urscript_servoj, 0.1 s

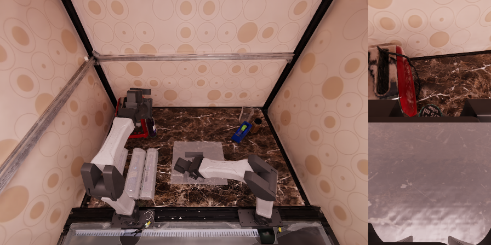R joints 64 109 72 -44 23 64, 180 4 16, 41 -5 -91, -4 -100 4, 56. L joints -7 93 93 -34 0 0, 452 251 258, 81 -10 -57, -12 -99 0, 27. Camera -125 62 876, 64 -1 -77, -1 -100 0
servoj([1.1248, 1.9079, 1.2595, -0.7733, 0.3961, 1.1218]) # right
rq_move(63) # right
servoj([-0.1183, 1.6300, 1.6152, -0.5969, 0.0013, 0.0043]) # left
rq_move(162) # left

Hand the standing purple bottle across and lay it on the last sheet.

servoj([1.2307, 1.8976, 1.2540, -0.8157, 0.3508, 1.2211]) # right
rq_move(62) # right
servoj([-0.1449, 1.4598, 1.5498, -0.6304, 0.0532, 0.0277]) # left
rq_move(255) # left
